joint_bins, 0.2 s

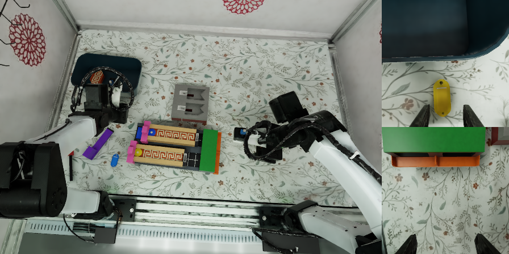R joints 22 78 59 -64 -18 -62, 210 -163 132, 3 33 -94, 100 -7 0, 67. L joints 2 92 40 -6 4 6, 353 303 34, 53 -6 -85, -10 -99 1, 38. Camera 25 37 800, 34 0 -94, 5 -100 2

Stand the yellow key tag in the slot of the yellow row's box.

128 128 128 128 128 128 182 128 131 127 133 127 125 105
